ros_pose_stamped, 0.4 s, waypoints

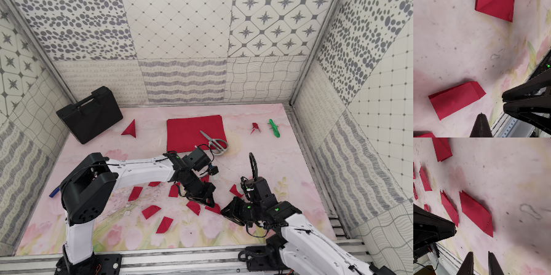R 137 -148 43, 22 65 -72, -24 -68 -69, 16. L 170 -101 47, -34 -55 -76, -39 -66 64, 0. Camera -106 -68 794, 62 -3 -79, -5 -100 0
right_pose: {position: {x: 0.1370, y: -0.1476, z: 0.0426}, orientation: {x: -0.915, y: 0.157, z: -0.059, w: 0.368}}
right_gripper: {position: 0.0157}
left_pose: {position: {x: 0.1704, y: -0.1014, z: 0.0467}, orientation: {x: 0.905, y: -0.253, z: -0.097, w: 0.329}}
left_gripper: {position: 0.0000}

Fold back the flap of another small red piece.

right_pose: {position: {x: 0.1402, y: -0.1485, z: 0.0253}, orientation: {x: -0.916, y: 0.168, z: -0.066, w: 0.359}}
right_gripper: {position: 0.0160}
left_pose: {position: {x: 0.1739, y: -0.0992, z: 0.0302}, orientation: {x: 0.908, y: -0.244, z: -0.098, w: 0.325}}
